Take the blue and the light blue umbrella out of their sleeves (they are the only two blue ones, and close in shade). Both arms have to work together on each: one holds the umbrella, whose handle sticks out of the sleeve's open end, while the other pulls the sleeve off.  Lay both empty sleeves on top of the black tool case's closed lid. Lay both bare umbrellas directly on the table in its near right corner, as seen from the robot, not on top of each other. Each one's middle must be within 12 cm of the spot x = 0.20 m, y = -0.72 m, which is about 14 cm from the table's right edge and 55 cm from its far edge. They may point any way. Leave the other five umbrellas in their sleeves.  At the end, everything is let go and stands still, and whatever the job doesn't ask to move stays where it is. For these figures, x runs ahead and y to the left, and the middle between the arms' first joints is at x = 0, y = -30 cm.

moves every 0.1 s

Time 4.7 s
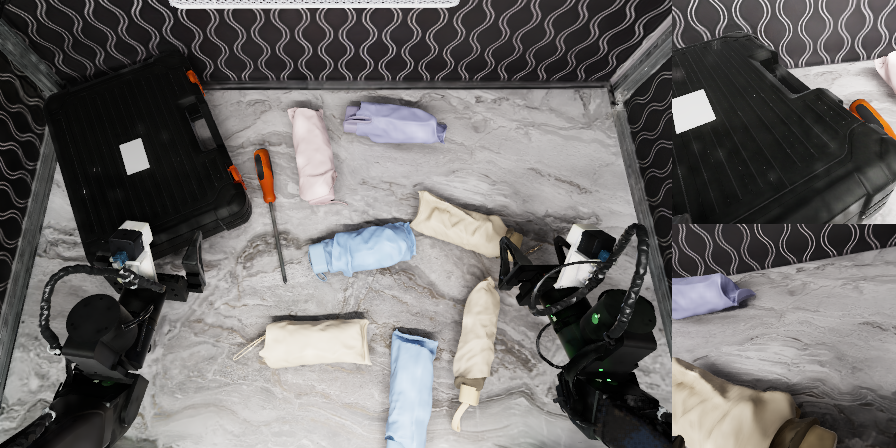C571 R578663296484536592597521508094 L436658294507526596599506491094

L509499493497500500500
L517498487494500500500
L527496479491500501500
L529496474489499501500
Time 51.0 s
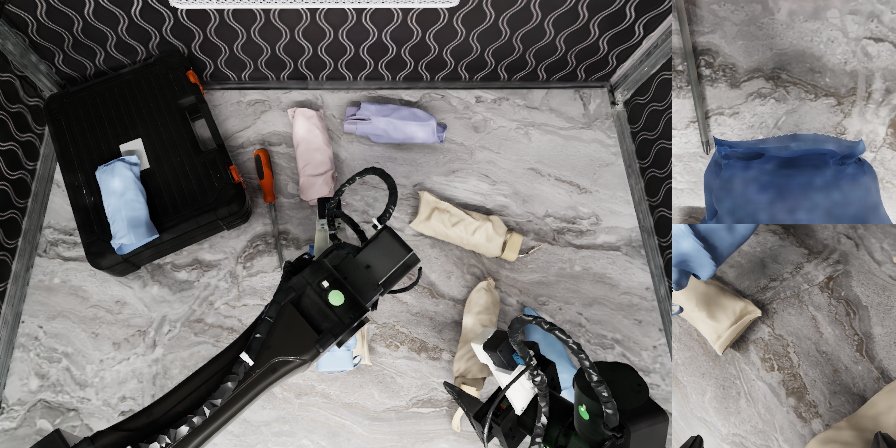C571 R543652248445569548573511568077 L498662279491591540599504512056

R475484510512500502500 L475481495507468500490
R474483510512500503500 L477480496507468501490
R472483510513500504500 L477482495507468501490
R470482509513500505500 L477484495506468502490
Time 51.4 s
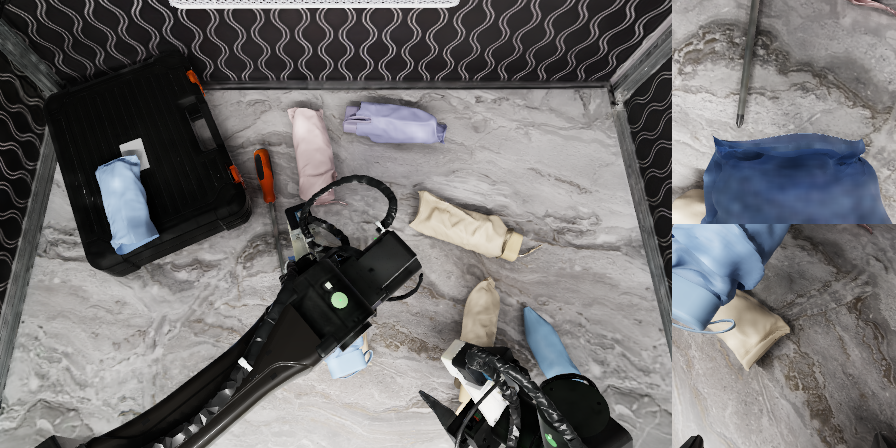C571 R534651246442566548568507573077 L494658277481590538591502541056

R469483509512500505500 L475490494505469503490
R477483512511502505500 L479494495503477504490
R479482513511503506500 L480497496503480505490
R480481512511502506500 L482498497503482505490
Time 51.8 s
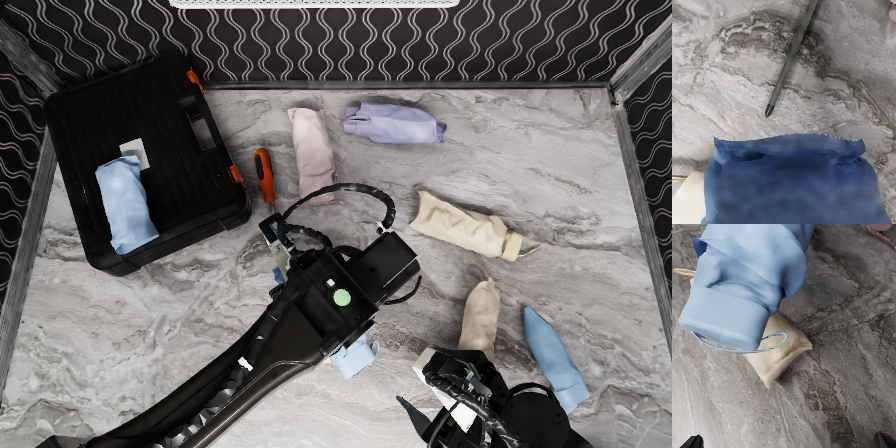C571 R527652245440565547565504576078 L490657274473590534580501560056

R479481510510501506500 L484497499503484505490
R481481510510501506500 L485496499503486505490
R484480510509502506500 L486495500503488505490
R485480510509502507500 L487496500503490505490
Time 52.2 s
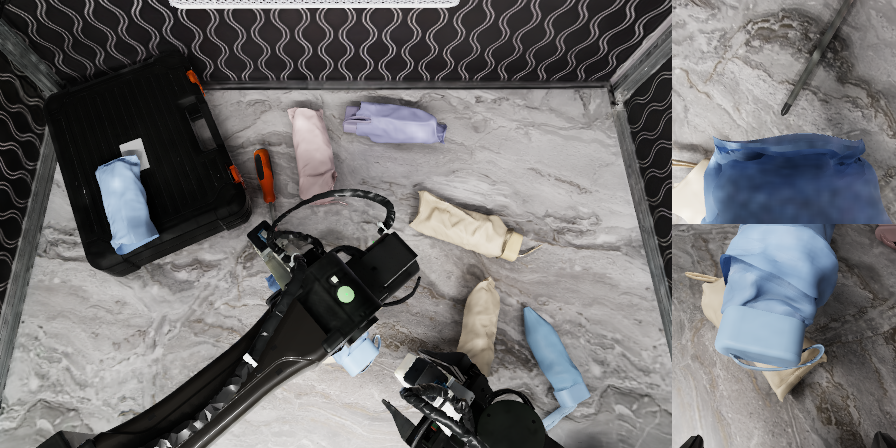C571 R522652244439564547563503578078 L488657273470590530572501569056

R485480510508502507500 L487496501502491505490
R485480510508501507500 L488496501502492506490
R484480509508501507500 L488496501502492506490
R486479509508501507500 L488497501502493506490
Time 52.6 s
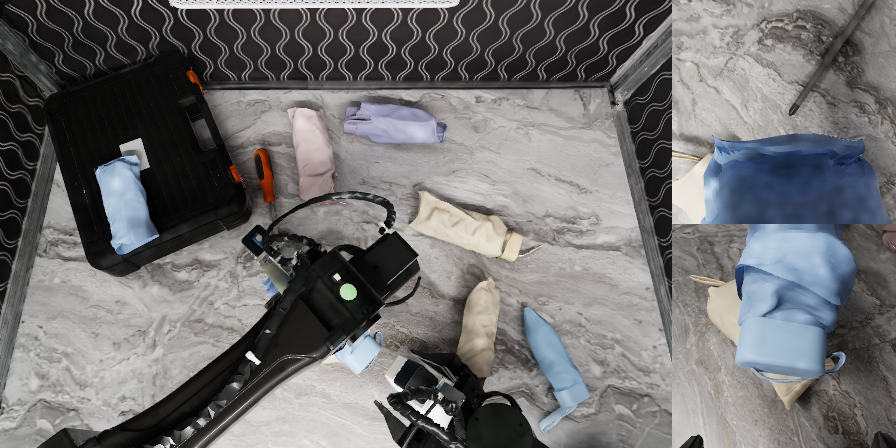C571 R520652244438564547562502579078 L488657272468590529568501574056

R488479509508502507500 L488497502502495506490
R491479510508502507500 L489496503502497505490
R492479510507503507500 L490496503502498505490
R493480510507502506500 L491497503502498505490
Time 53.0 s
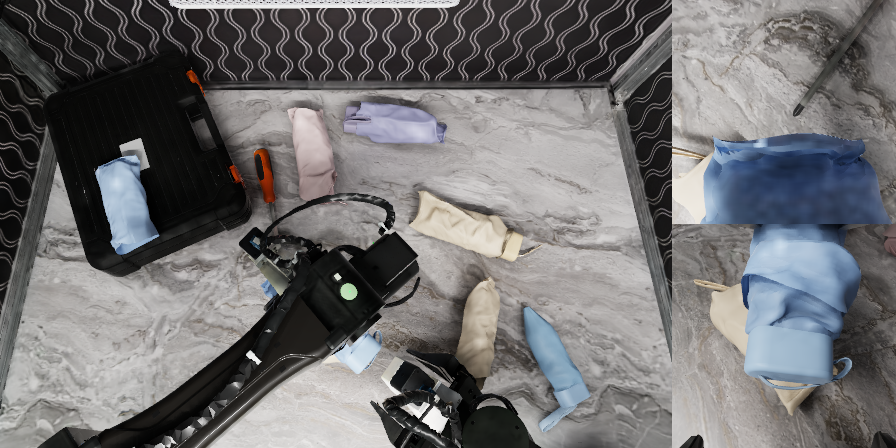C571 R519652244438562547561502579078 L487657272466590528565501576056

R493481510507502506500 L491496503502498505490
R493482509506502506500 L492497503501499505490
R494485507505501505500 L494498503501499504490
R496488504503501504500 L495499502
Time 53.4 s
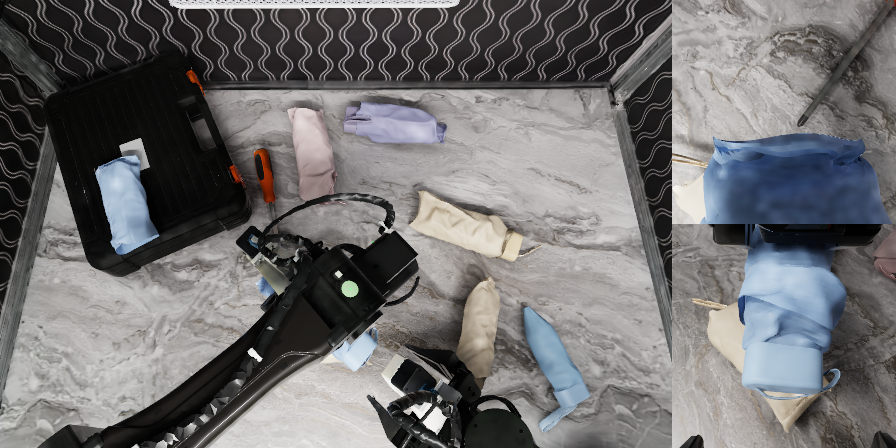C571 R518649245436558551563500578078 L485656272463588529564502577056

R498492502 L497500501
R499495501
R499496501
R500497500
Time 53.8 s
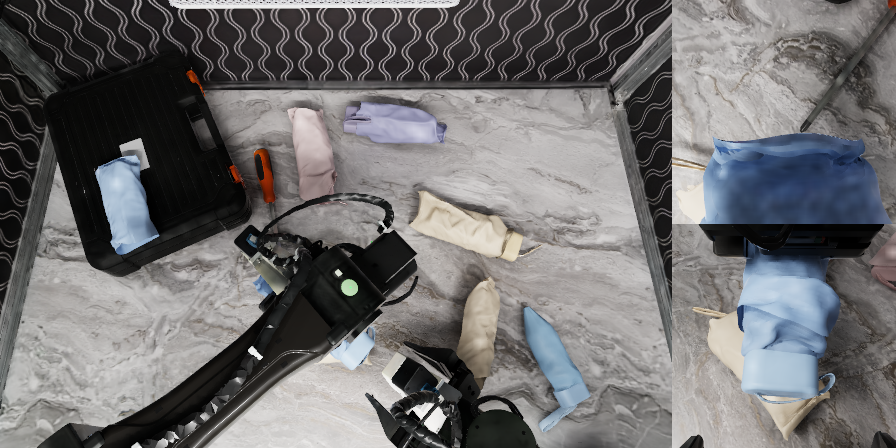C571 R517647246436556552563501578078 L485656273462588529564503577056

hold
hold
hold
R492509505
R484516509
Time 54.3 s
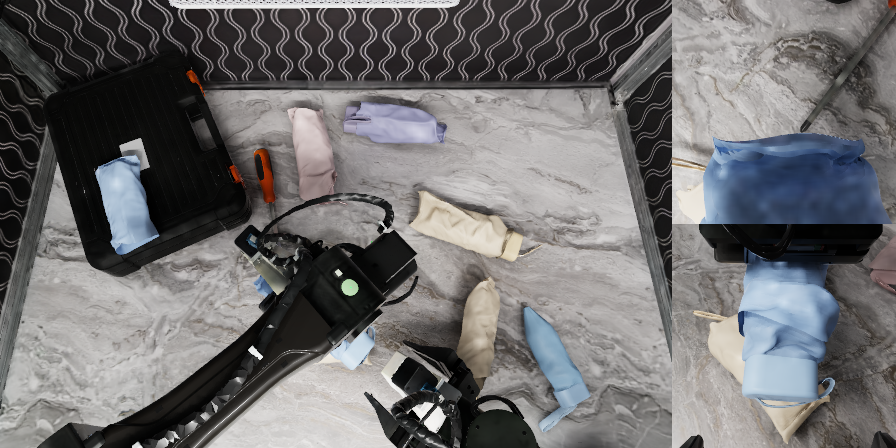C571 R516647247435555552563501578078 L485656273462588529564503577056

R480521512
R485518509
R489515508
R490509508
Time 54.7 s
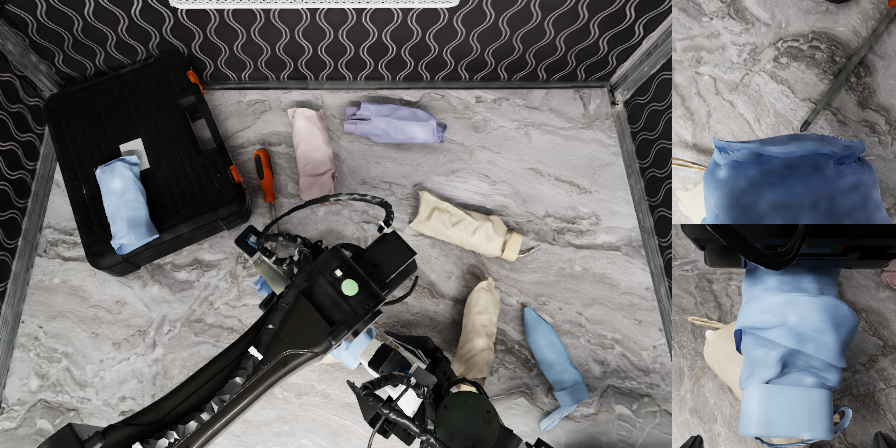C571 R511651250435556552563501578078 L485656273462588529564503577056

R491515508
R493517506
R494514505
R495512504
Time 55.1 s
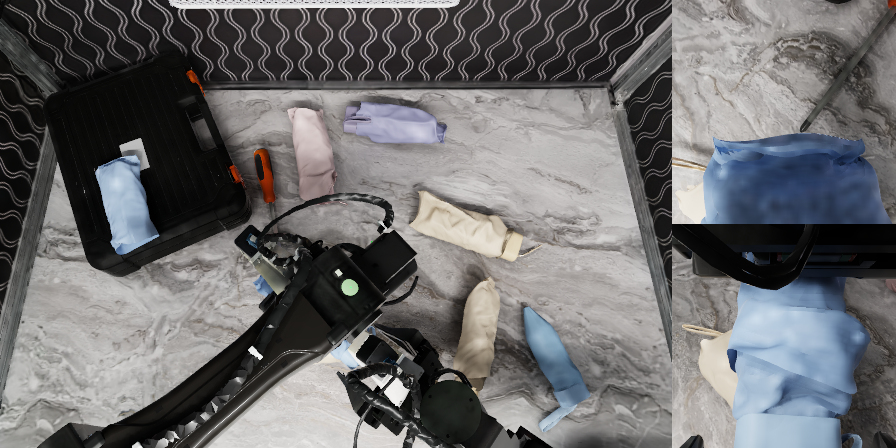C571 R508653252435555552563501578078 L485656273462588529564503577056

R495513504
R496513504
R496512503
R498509502
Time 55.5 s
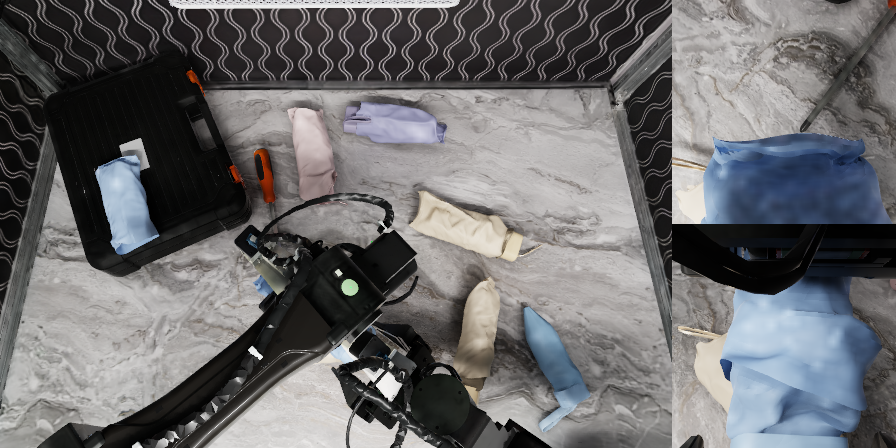C571 R506655254435556552563501578078 L485656273462588529564503577056

R499507501
R500506500
R501507500
R501508499
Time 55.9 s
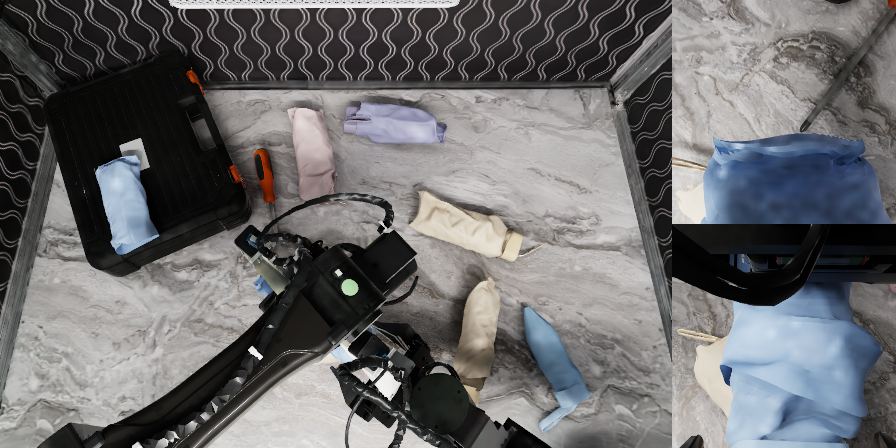C571 R506655254435555552563501578078 L485656273462588529564503577056

R501508499
R502507499
R502506499
R502505498
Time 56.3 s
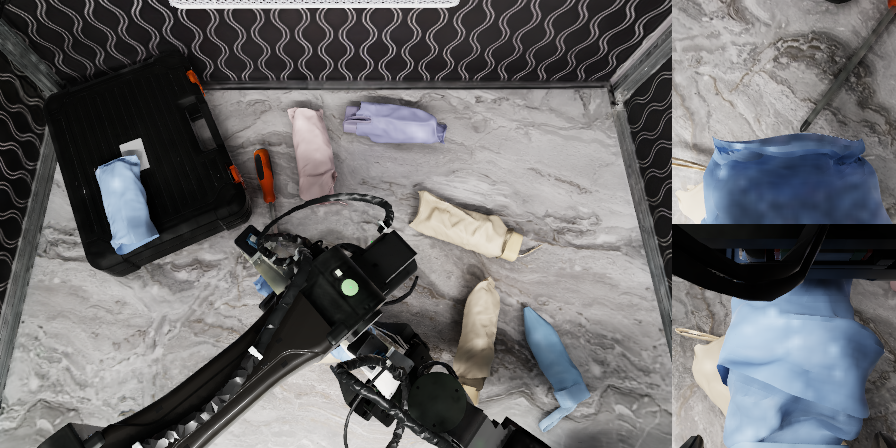C571 R506656254435555552563501578078 L485656273462588529564503577056

R502505498
R502505498
R501504499
R501503499
hold
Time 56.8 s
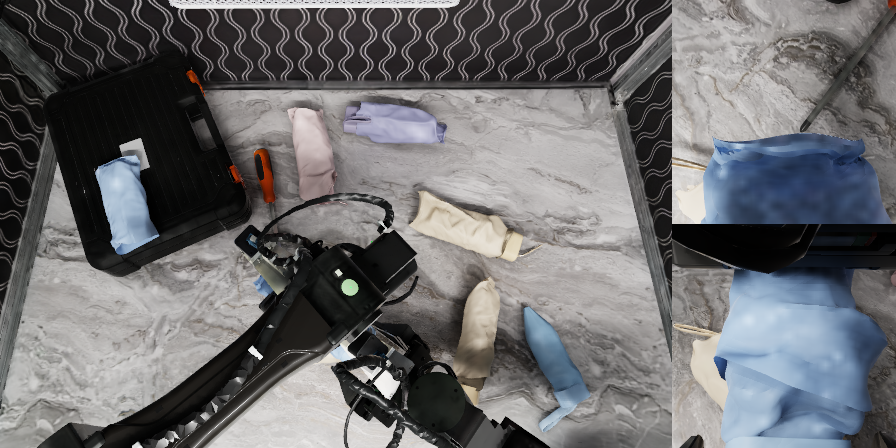C571 R506657254435556552563501578078 L485656273462588529564503577056

hold
hold
R500500500500500499460
R500500500500500499460
R499500498500499500460
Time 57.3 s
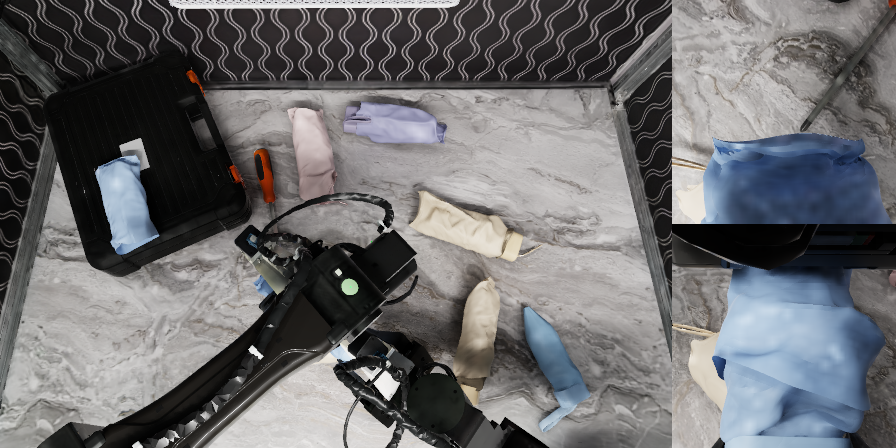C571 R506657254436556552563500577052 L485656273462588528564503577056

R500500500500500500460
R500500500500500500460
R500500500500500500460
R501502499499500499490 L499498501
R502504498 L496498503501500501490
R504507497498500497490 L493496505502499502490
R506510495496500495490 L489494508503498504490
R508514494495500494490 L485492510504498505490
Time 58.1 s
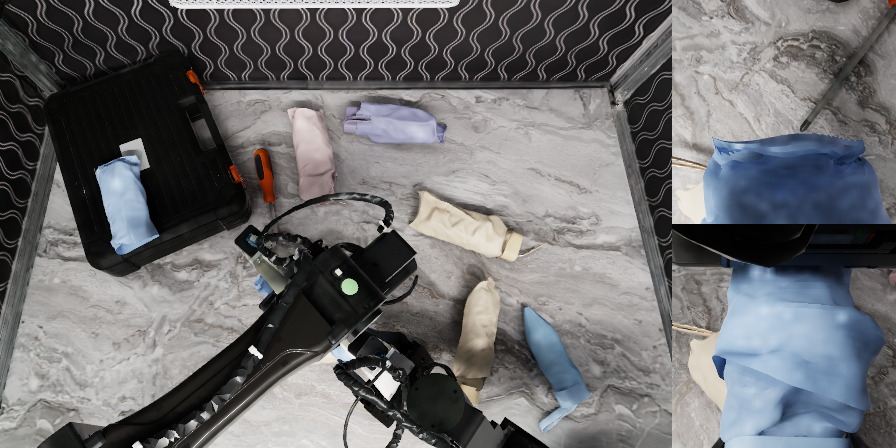C571 R506657254436556553564500577052 L485656273462588528564503577055

R509517492494500493490 L482490512505497506490
R511518490494499492490 L478488514505497507490
R513520489493499492490 L476487516506497507490
R515519487493499492490 L473487518506497507490
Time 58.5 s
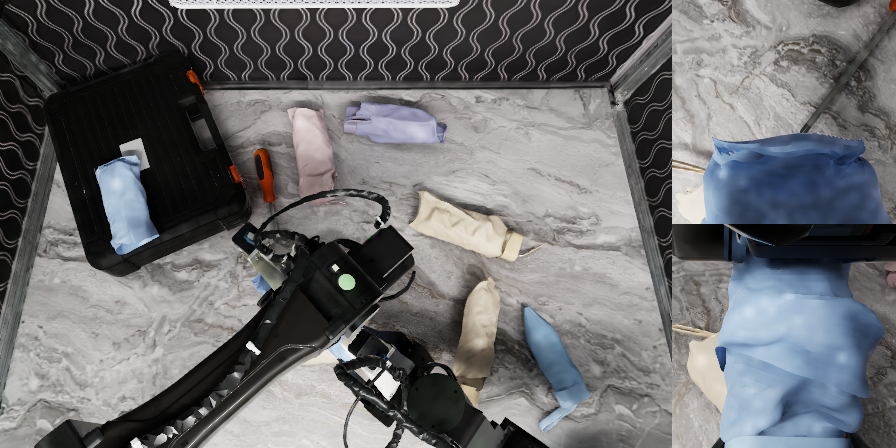C571 R506657254436556553564500577052 L484656274461588528563503577055

R516519485493499492490 L471486520506498507490
R518518484493499492490 L469486522506498507490
R518518484493500492490 L469485522507498506490
R518517484493500492490 L469484522507498506490
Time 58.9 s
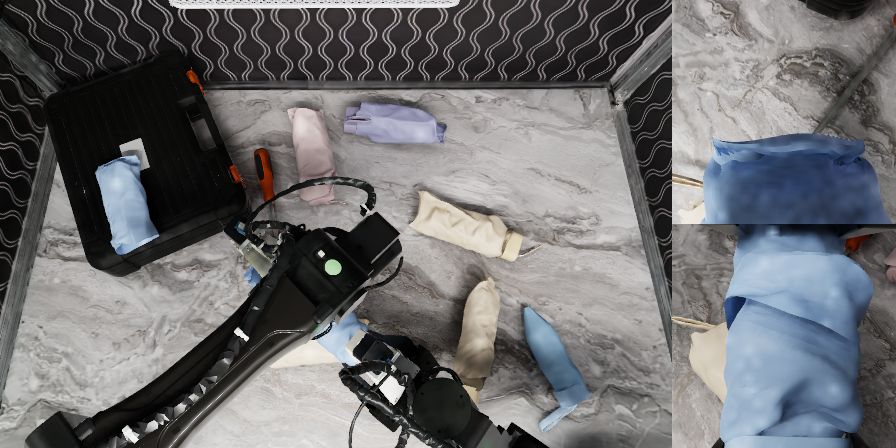C571 R508657253437557552564500577052 L481656276461588526563505577055

R518516485494500493490 L469483522508498506490
R518516484494500493490 L468482522508497506490
R517515484494499493490 L467481522509497506490
R516514485494499494490 L467480522509497506490
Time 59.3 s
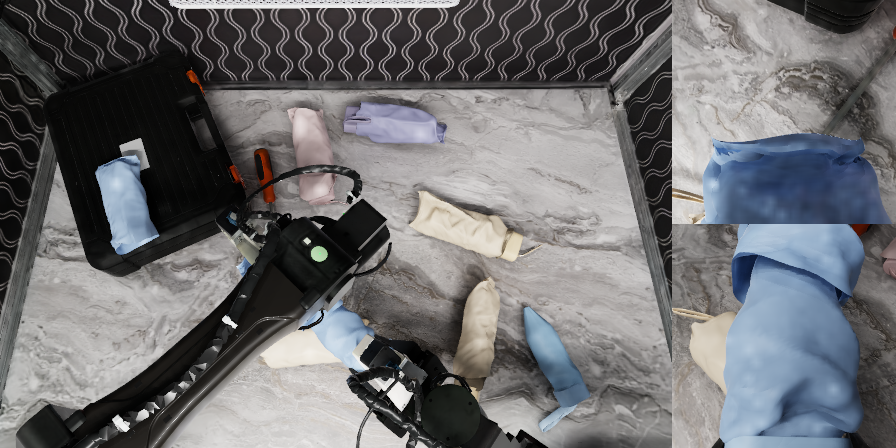C571 R510657251437558552564499577052 L478656279461589526563505577055

R516513485494499494490 L466479523509497506490
R516514485494499494490 L465479523509497507490
R516514485494499494490 L467479522509497507490
R514514486494499494490 L470479520509498506490
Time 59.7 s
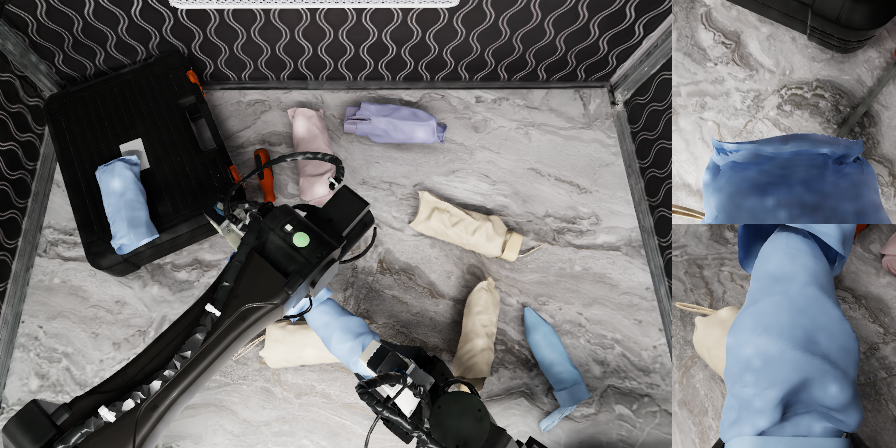C571 R512656249437558552564500577052 L474655282461588525562506578055

R513514487495499494490 L471479519510498506490
R512514488495499494490 L474479518509499506490
R512513489495499495490 L480480514508500504490
R505500494 L488485507505501503490
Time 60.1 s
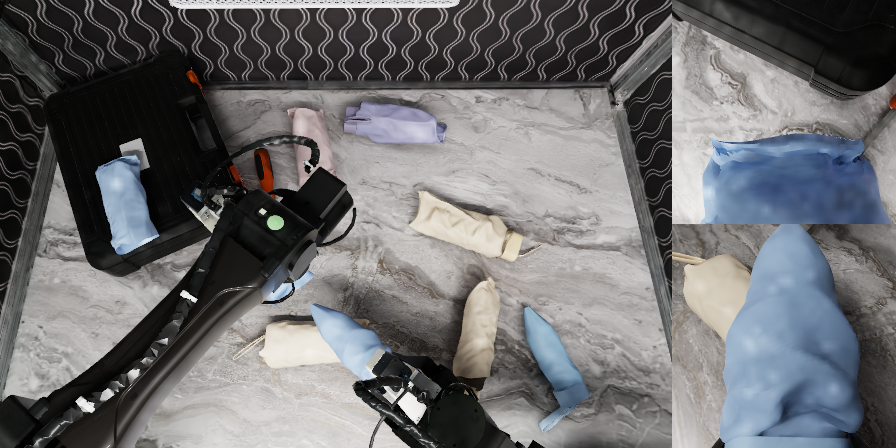C571 R517664245443568547564500577052 L467653287457585528560504580055

R498486499503499504490 L492487505504502502490
R496481502504500506490 L492488505503502502490
R495482503504500506490 L492488504503501501490
R495484503504500505490 L493488503503501501490
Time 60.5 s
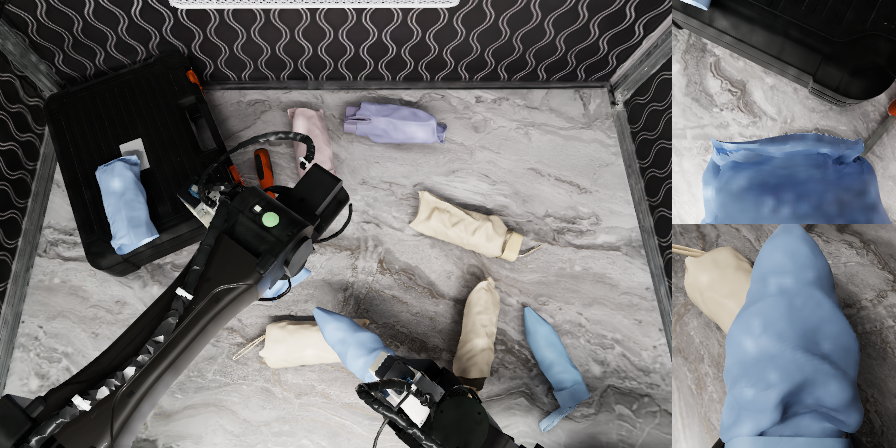C571 R518664244444568547563500577052 L466652288456585529560504580055

R494484503504500505490 L495489502503501501490
R494484504504500506490 L496489501503501501490
R494484504504500506490 L496489501503501501490
R495484505504500506490 L496489501503501501490
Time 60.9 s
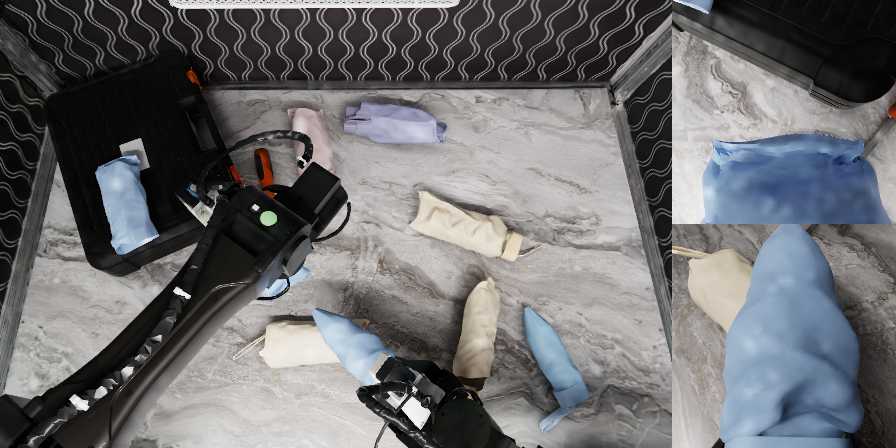C571 R518662244443567547563500578052 L466652288456585529560503580055

R495487505503500505490 L497490501503501501490
R495490504503500504490 L497493501
R496493503502500503490 L498497501
R497494503
